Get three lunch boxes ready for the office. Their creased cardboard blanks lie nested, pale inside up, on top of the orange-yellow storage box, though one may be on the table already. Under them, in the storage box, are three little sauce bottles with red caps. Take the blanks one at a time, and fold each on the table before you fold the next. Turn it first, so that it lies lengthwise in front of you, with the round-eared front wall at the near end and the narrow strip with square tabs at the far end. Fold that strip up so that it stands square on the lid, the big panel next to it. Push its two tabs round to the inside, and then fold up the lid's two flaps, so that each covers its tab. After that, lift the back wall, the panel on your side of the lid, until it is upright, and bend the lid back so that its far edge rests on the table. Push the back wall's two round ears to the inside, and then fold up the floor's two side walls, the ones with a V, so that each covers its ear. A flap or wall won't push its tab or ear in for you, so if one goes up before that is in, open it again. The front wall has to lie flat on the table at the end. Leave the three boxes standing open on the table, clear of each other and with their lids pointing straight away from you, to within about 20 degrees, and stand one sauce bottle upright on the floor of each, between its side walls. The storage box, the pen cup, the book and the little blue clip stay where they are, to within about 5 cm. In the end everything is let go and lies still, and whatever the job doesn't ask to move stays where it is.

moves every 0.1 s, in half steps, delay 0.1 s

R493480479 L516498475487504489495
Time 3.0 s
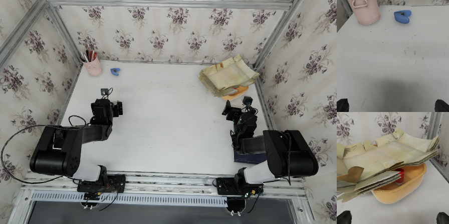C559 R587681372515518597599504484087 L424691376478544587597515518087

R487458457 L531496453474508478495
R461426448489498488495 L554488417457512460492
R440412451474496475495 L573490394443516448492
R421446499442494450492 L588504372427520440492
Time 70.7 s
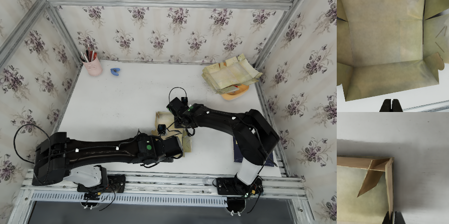C559 R521703354500592539600499502002 L499691309522592533598479492000

L496524505505494504500
L492520507503496505500
L490522506504496507500
L487522505502498508500
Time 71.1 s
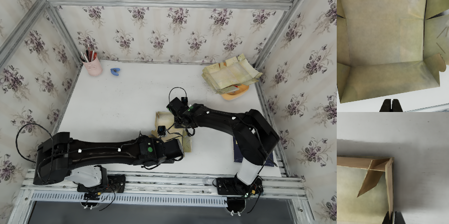C559 R521703354500592539600499502002 L500692308523591534597478494000

L487522505502498508500
L489520504501498506500
L493512504
L498504504
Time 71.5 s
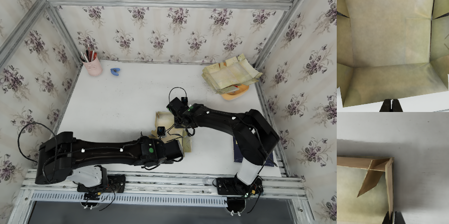C559 R521703354500592539600499502002 L498695309520592535598481495000

hold
hold
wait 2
L503518498
L507536496498498501500
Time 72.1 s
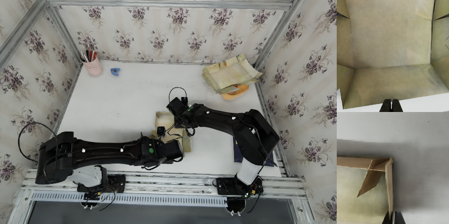C559 R521703354500592539600499502002 L498695309520591535598481495000

L507546492
L506544487
L510532485
L511528487
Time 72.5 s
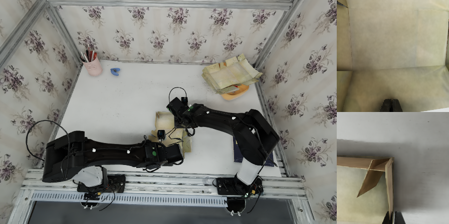C559 R521703354500592539600499502002 L498703308517592535598483496000

L511526491
L509528495
L507518496
L508508498
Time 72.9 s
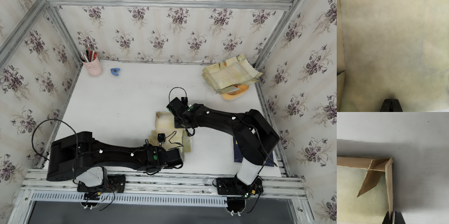C559 R521703354500592539600499502002 L498707307518592535598482496000

L506480503
L508458509
L507454553
L509454596
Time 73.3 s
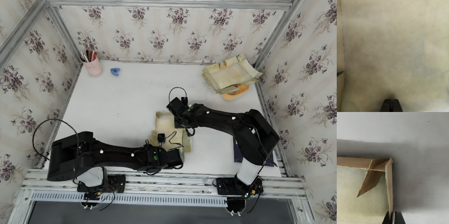C559 R521703354500592539600499502002 L498706307518592535598482497000

L505484598
L506512568498510501500
L514530524498516501500
L519526505499516498500
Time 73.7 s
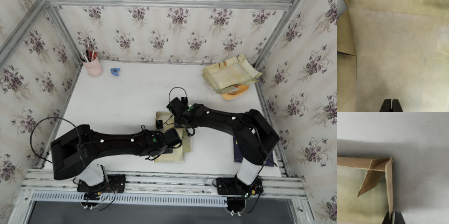C559 R521703354500592539600499502002 L497705322516592537598483502000

L516520500500512496500
L512520500498508497500
L509514500498506497500
L509512500496506498500
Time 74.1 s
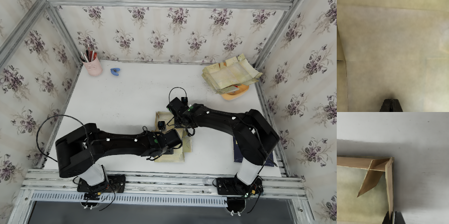C559 R521703354500592539600499502002 L498708322517591537598483498000

L509512500496506498500
L509512500496504498500
L509512500496504498500
L509512500496504498500
R500492500496500500500 L509512500496504498500
R501484502491498500500 L509512500496504498500
R500474500487498501500 L509512500496504498500
R501466497482498501500 L509512500496504498500
R500464491477498499500 L509512500496504498500
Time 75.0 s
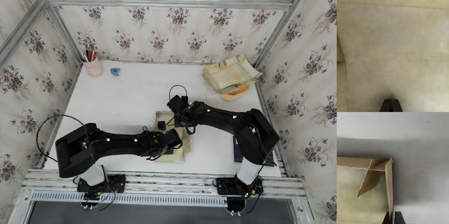C559 R521701354499593536600500502002 L498708322517591537598483497000

R499462487472498500500 L509512500496504498500
R501466477465498499500 L508512498496504498500
R501470469463500500500 L508512498496504498500
R501476461457500501500 L507512496496504498500
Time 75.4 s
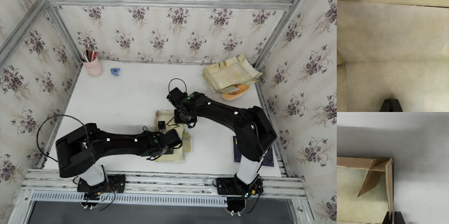C559 R521696353500597522600500503002 L498708323517591538598482498000

R500482452454500501500 L507512496495504499500
R501490449453500502500 L507512496495504499500
R502496443453500502500 L507512496495504499500
R502500446453502502500 L507512496495504499500
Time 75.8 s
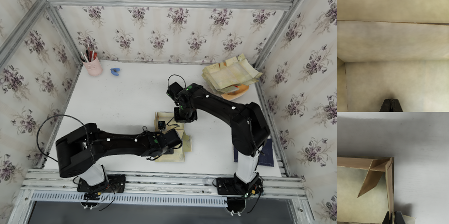C559 R521694350500600505600499503002 L498708323517591538598482497000

R501506449453500502500 L507512496495504499500
R500508456454500501500 L507512496495504499500
R501512461457500501500 L507512496495504499500
R499508462466500501500 L507512496495504499500
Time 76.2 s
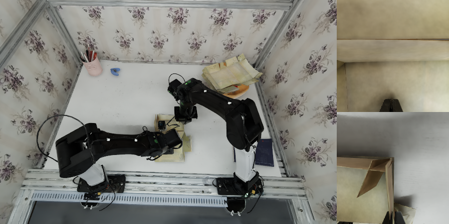C559 R521694348499599490600501503002 L498708323517591538598482498000

R502506462472500500500 L507512496495504499500
R503504464478500498500 L507512496495504499500
R501504465482500496500 L507512496495504499500
R501506469485500497500 L507512496495504499500
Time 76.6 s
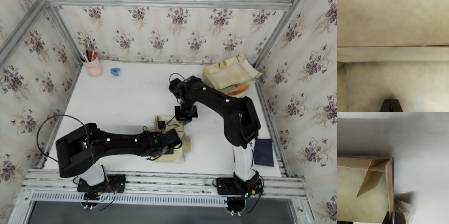C559 R521695347498599483600502502002 L498708323517591538598482497000

R500506472485500497500 L507512496495504499500
R501506477487500498500 L507512496495504499500
R502506483492500498500 L507512496495504499500
R501504493 L507512496495504499500
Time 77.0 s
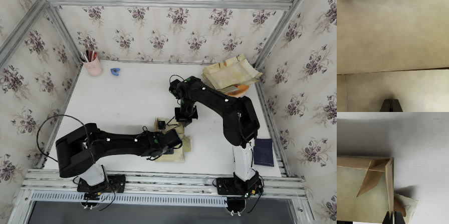C559 R521695344498597476600503502002 L498708323517591538598482497000

L507512496495504499500
L507512496495504499500
L507512496495504499500
L512484500495504499500
L517456506495504499500
L507422505496504498500
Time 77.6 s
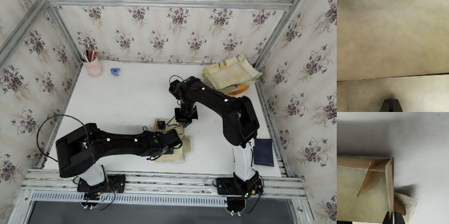C559 R521695344498597476600502502002 L499707323517591537598482498000

L493396504496506498500
L453406494488492479500
L425424490481478463500
L405448483471468450500
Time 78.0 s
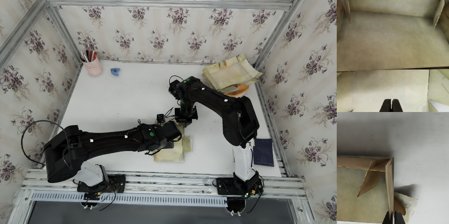C559 R521695344499597476600502501002 L497694325523590538597475501000

L408460476467466443500
L421472503469472446500
L432478530474478450500
L456508560480492465500
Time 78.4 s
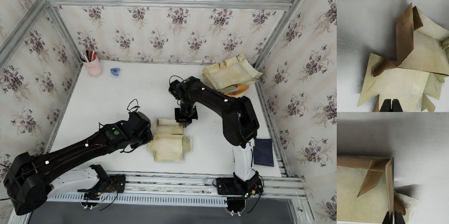C559 R521695344499597476600502501002 L479687328537586536584452527000

L481528571490508478500
L521538541498520485500
L546534513505522485500
L554512497512518484500
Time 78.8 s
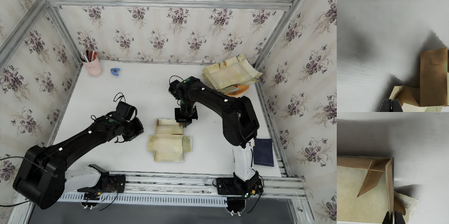C559 R521695344499597476600502501002 L471696336539587529578452540000

L547502498513514486500
L533494506509508488500
L523488508507504489500
L518488508506502490500
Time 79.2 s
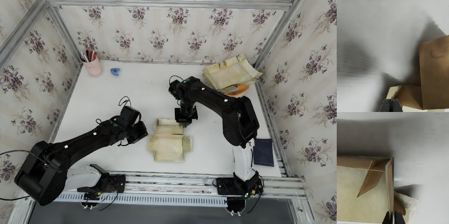C559 R521695344499597476600502501002 L476698335544585530579448533000

L515488503504504491500
L513490502503504494500
L513488502503504494500
L512490500501504495500
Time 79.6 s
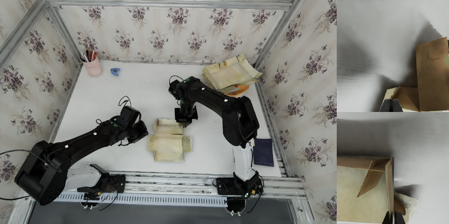C559 R521695344499597476600502501002 L476698336545584531578447533000

L512490500501504495500
L507492501
L505494501
L504494502
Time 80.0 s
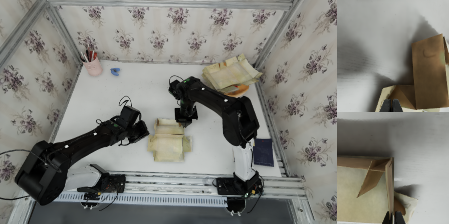C559 R521695344499597476600502501002 L478698336547583530577445532000

L501496502
L501496502
L501496502
L499496503
L501496502
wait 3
L507516492
L512532481
L518538471
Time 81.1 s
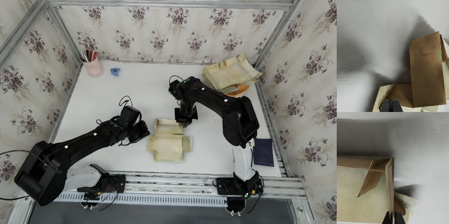C559 R521695344499597476600501501002 L479697335548582530577444530000

L514540464
L518530471
L522524474498494501500
L526520481498492501500
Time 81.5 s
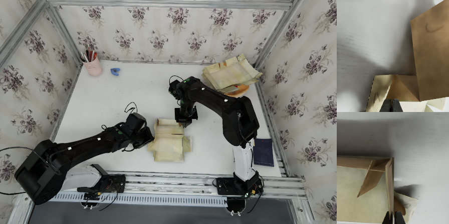C559 R521695344499597476600502501002 L484701329550582529578443527000

L526522485499492503500
L519522494498490504500
L514518501498490504500
L504512507499490503500
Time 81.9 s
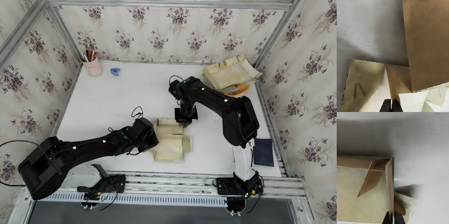C559 R521695344499597476600502501002 L489702326550582528578443527000

L500508509501492502500
L490492503501494502500
L479478496501494502500
L484458488506506522500
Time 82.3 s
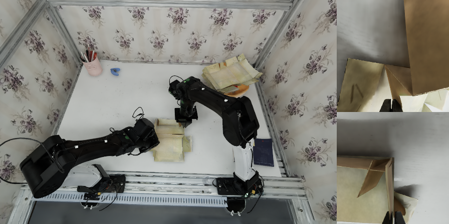C559 R521695344499597476600501501002 L490702326550582529577443528000

L493444483510518545500
R500502500500500500527 L512462481515528563500
R500502500500500500527 L510494478518534572500
R499498503500500500516 L504560482517532575500
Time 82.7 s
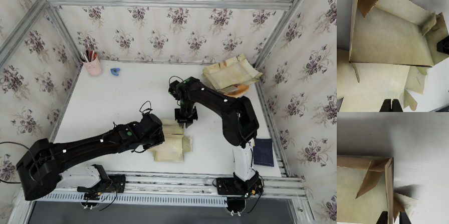C559 R522696343500597475600501501019 L497689324545584531585449514000

R500492509 L505594493520530571500
R500488509 L493598504518518552500
R500488509 L488580511513510532500
R499488510 L485552518512502514500
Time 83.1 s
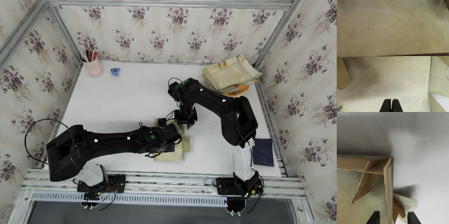C559 R522697342501597474600500502027 L501701321524592531597476497000

R498490508 L484546516510500510500
R499490505 L481544511506498510500
R501494502 L480542509504498511500
R501470506 L479534507503498510500
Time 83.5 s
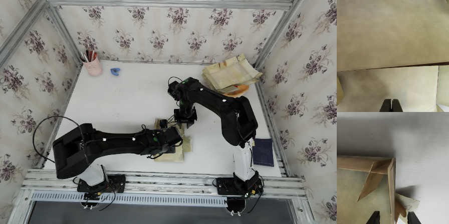C559 R521696343500597475600501502027 L502705322524591534597477495000

R502444512 L478528506503498510500
R515418514511512512495 L477524504501498511500
R533412509520524523495 L476524502502498512500
R559454482536548546492 L474524503502498512500
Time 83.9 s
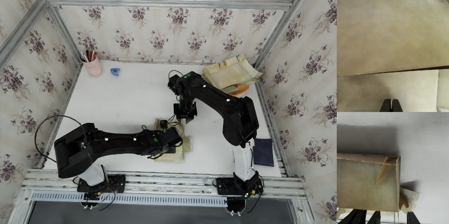C559 R521688346495598480600505499025 L502706322525591534597476495000

R565488472557566569492 L474524503502498512500
R540536468568572579492 L476522502500500512500
R497556495577570583492 L485514502499500507500
R449548531563548566494 L489508501
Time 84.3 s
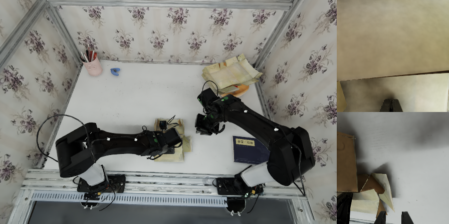C559 R537691332471596504592529472013 L501708323522591535598479495000

R431532544546530548495 L489508501
R434500549533516534495 L489508501
R452480548526510525495 L489508501
R472482536519506517500 L491508500
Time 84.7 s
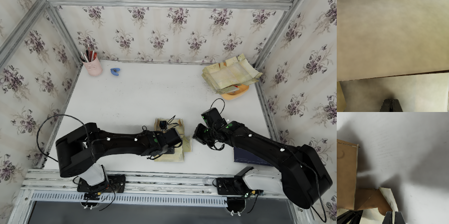C559 R532699333456586525579551466001 L501708323522591535598479494000

R484492521512502509500 L491508500
R489498513507502505500 L491508500
R492502509506500503500 L491508500
R485522495506500503500 L491508500
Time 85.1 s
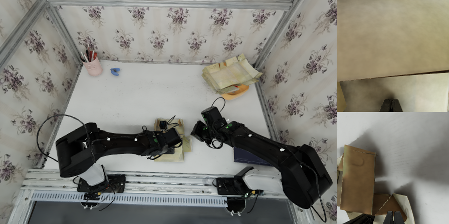C559 R530697336452583530576556466000 L501708323522591535598479494000

R481538479 L491508500
R474536471 L491508500
R472522475 L491508500
R466504485505504504500 L491508500
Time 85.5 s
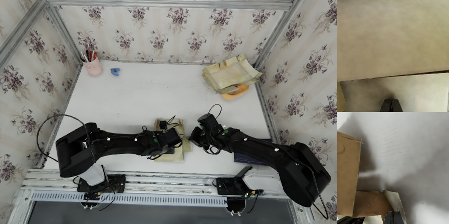C559 R527703331452583529577555468000 L501708323522591535598479494000

R464502486505506504500 L491506500
R462502490504506502500 L491508500
R461502492503506501500 L491508500
R466500501503506501500 L491508500
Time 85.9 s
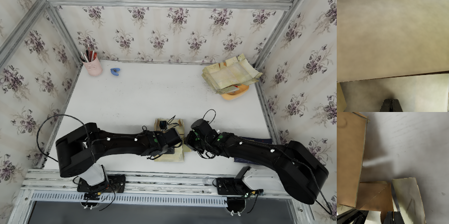C559 R521705327451582530576557469000 L501708323522591535598479494000

R466494510503506501500 L491508500
R473484518505506504500 L491508500
R479480519506504503500 L491508500
R499466510506504503500 L491508500
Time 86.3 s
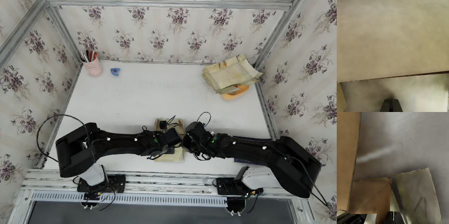C559 R518706325453583529577555467000 L501708323522591535598479494000

R513456499506502503500 L491508500
R548430496505500501500 L491508500
R580416491506498499500 L491508500
R608430487513480483500 L491508500
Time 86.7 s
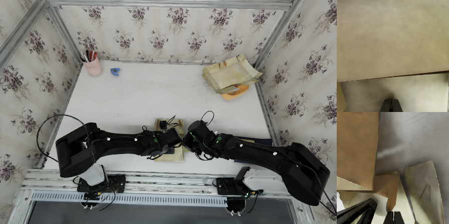C559 R520699326450580533574559468000 L501708323522591535598479494000

R618450477517462470500 L491508500
R585496472515456466500 L491508500
R551526473510460469500 L489508501
R518540476504468479500 L491508500
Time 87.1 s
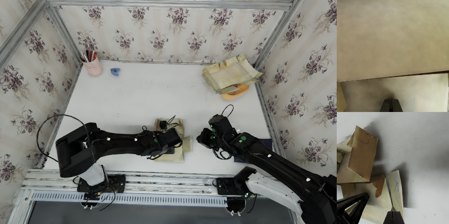C559 R536691327454580537581555481000 L501708323522591535598479494000

R508542482499480487500 L491508500
R502524492499488494500 L491508500
R497506499502492499500 L491508500
R495496503505494501500 L491508500
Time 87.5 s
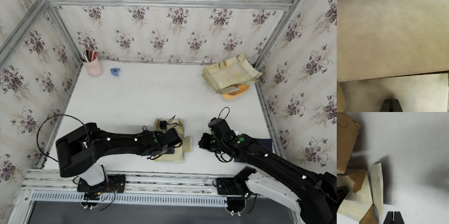C559 R538697324457584532587549488000 L501708323522591535598479494000

R497494502504494502500 L491508500
R497496499 L491508500
R497496499 L491508500
R497496499 L491508500
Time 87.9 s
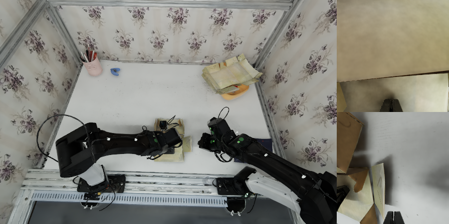C559 R537697324456584532587549490000 L501708323522591535598479494000

L491508500
L491508500
L491508500
L491508500
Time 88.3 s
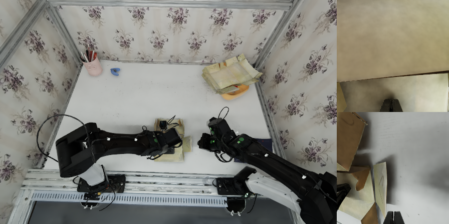C559 R537696324455584532586550492000 L501708323522591535598479494000

L491508500
L491508500
R494524510 L491508500
R488548519 L491508500
R483562523 L491508500
R479558524 L491508500
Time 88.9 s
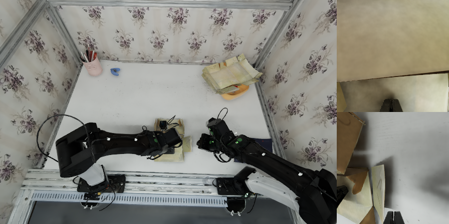C559 R536701324456584531587549491000 L501708323522591535598479494000

R473532522506500503500 L491508500
R469510522510500506500 L491508500
R466498510508500507500 L491508500
R467498494 L491508500
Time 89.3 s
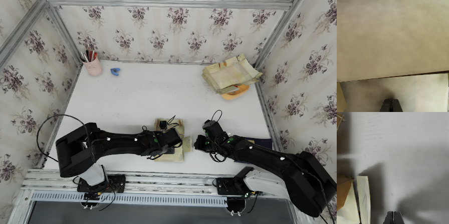C559 R534708326455584530587549492000 L501708323522591535598479494000

R468492488 L491508500
R471488489 L491508500
R476478498499508498500 L491508500
R472468504500508500500 L491508500
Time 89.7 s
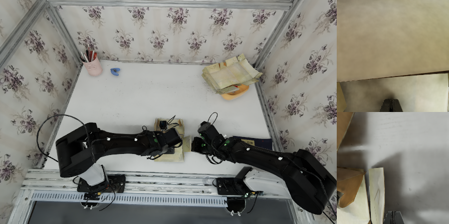C559 R529707324454583530586550494000 L501708323522591535598479494000

R473464509500508500500 L491508500
R473470506499506498500 L491508500
R479482503498506497500 L491508500
R480492502497506495500 L491508500
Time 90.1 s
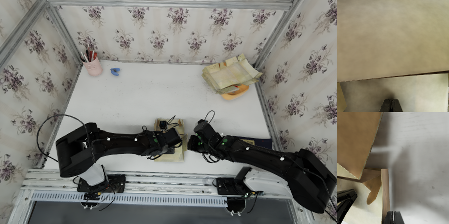C559 R524702324452582532585552494000 L501708323522591535598479494000

R480498502497506495500 L491508500
R478496501497506495500 L491508500
R481494504500504496500 L491508500
R489494504 L491508500
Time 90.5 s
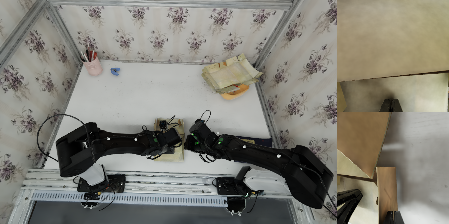C559 R521702324453583531586551493000 L501708323522591535598479494000

R511484507 L495482507
R531472510 L501456513499496503500
R541444504501504497525 L492422514
R545420498501502497525 L489392509
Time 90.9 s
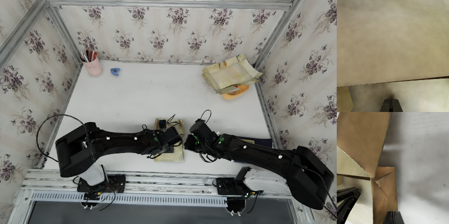C559 R523700324454583532586551492004 L499706324519592535598482496000

R522424483501498481527 L452388497
R510446473500494463512 L416398490
R496482468501494444507 L385426485495500491500
R495506471502498435500 L374452477489500485500
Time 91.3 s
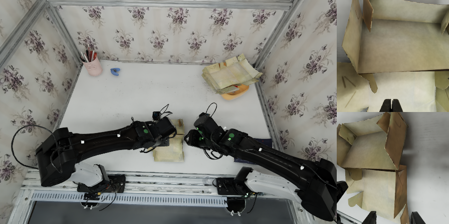C559 R523687324456583534588548497035 L491691327520590538598480498000

R497518479506504430500 L382486475484498463500
R499516487512506431500 L400504474482498444500
R507520501513508446500 L449524476485502446500
R516526512511508459500 L504526484491512452500
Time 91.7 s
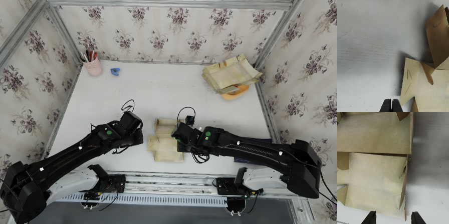C559 R517689319480592533598520503035 L466692325526590536594468513000

R524526518508510474500 L547512494500522463500
R519518517506508483500 L550502504505518472500
R512508514507506489500 L545482511509512476500
R510504510507506492500 L539472512511510480500
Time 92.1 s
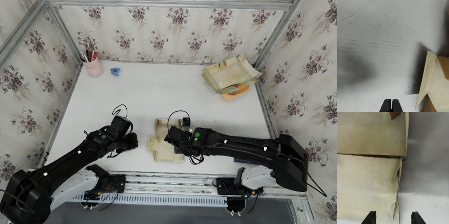C559 R519692320491593535600509503035 L465700323536589528591460513000

R509504508505506493500 L532470512511508482500
R509504508505504493500 L529472507509506483500
R510504506504504491500 L526474506507506484500
R510504506504504491500 L525474504507506484500
